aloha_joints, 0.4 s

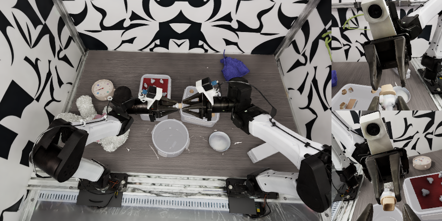R joints 26 76 44 14 -61 -4, 241 -20 250, 2 99 -15, 98 -5 -20, 32. L joints -25 84 33 58 63 -3, 242 20 238, 1 -100 4, -100 -1 -2, 20. Camera -99 29 843, 47 3 -88, 5 -100 -1
[-0.434, 1.474, 0.573, 1.015, 1.098, -0.047, 0.22, 0.446, 1.333, 0.773, 0.240, -1.069, -0.075, 0.35]

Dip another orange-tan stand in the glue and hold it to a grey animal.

[-0.448, 1.406, 0.511, 0.812, 1.049, 0.118, 0.00, 0.378, 1.233, 0.734, 0.058, -0.956, 0.027, 0.36]
